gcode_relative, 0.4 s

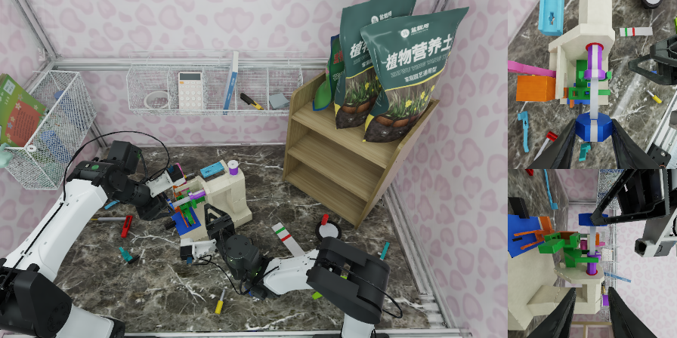R 296 69 194, 86 52 -1, 1 1 100, 44. L 315 184 204, 24 -43 -87, -86 -51 1, 44. Camera -122 -55 879, 64 0 -77, -1 -100 -1

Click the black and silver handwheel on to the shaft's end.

T1 G91 G1 X0.0 Y0.0 Z0.0 A0.0 B0.0 C0.0 S44.1
T2 G91 G1 X4.2 Y-8.4 Z0.0 A0.0 B0.0 C0.0 S0.0
